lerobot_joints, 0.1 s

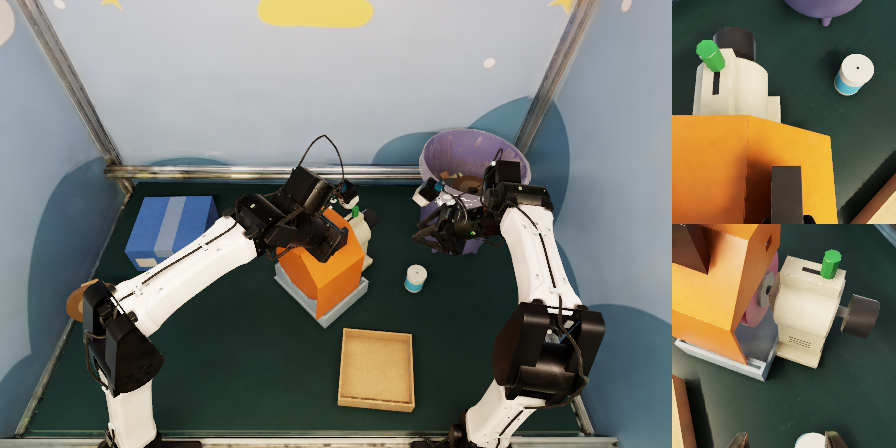R joints -8 97 94 -68 -47 -64, 378 -236 250, 33 69 -65, 90 -44 0, 34. L joints -43 110 110 -49 2 1, 361 -54 250, 45 -48 -75, -73 -68 0, 12. Camera -133 -43 882, 64 -2 -76, 0 -100 2
{"right_j1.pos": -8.3, "right_j2.pos": 97.2, "right_j3.pos": 94.3, "right_j4.pos": -67.9, "right_j5.pos": -47.1, "right_j6.pos": -63.7, "right_grip.pos": 36, "left_j1.pos": -43.4, "left_j2.pos": 109.9, "left_j3.pos": 110.4, "left_j4.pos": -49.3, "left_j5.pos": 1.8, "left_j6.pos": 1.5, "left_grip.pos": 13}

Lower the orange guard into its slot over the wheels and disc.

{"right_j1.pos": -8.3, "right_j2.pos": 97.2, "right_j3.pos": 94.3, "right_j4.pos": -67.9, "right_j5.pos": -47.1, "right_j6.pos": -63.7, "right_grip.pos": 36, "left_j1.pos": -43.7, "left_j2.pos": 111.3, "left_j3.pos": 111.9, "left_j4.pos": -49.3, "left_j5.pos": 1.3, "left_j6.pos": 0.9, "left_grip.pos": 0}
